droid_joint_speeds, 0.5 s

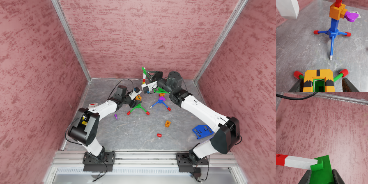R joints 33 89 77 11 -12 -97, 407 2 396, 71 70 -4, -8 13 99, 33. L joints -22 94 56 2 33 22, 376 55 165, 43 -75 -50, -87 -49 -1, 57. Camera -120 75 863, 63 -2 -78, 0 -100 3

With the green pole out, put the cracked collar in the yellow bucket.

[0.00, 0.00, 0.00, 0.00, 0.00, 0.00, 0.78, 0.00, -0.01, -0.01, 0.02, -0.01, -0.01, 0.37]
